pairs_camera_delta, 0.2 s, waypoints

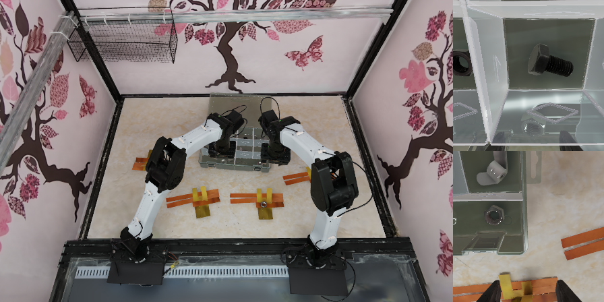R 178 43 1018, 4 47 88, 99 8 -9, 45. L -14 26 1102, 2 47 88, 99 8 -6, 44. Camera 995, -2 -53 -85

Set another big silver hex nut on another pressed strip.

R: position x=+0 y=+0 z=+0 rotation rx=+0.0 ry=+0.0 rz=+0.0 grip=+1 | L: position x=+1 y=+12 z=+20 rotation rx=-1.5 ry=+0.2 rz=+0.3 grip=+1
